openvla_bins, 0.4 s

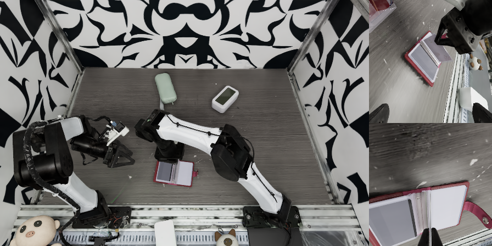R -36 151 818, 22 61 76, 96 -2 -27, 2. L -205 129 782, 87 33 35, 32 17 -93, 90. Camera 839, 1 -51 -86

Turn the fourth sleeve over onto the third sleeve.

128 128 128 128 128 128 0 128 128 128 128 128 128 255
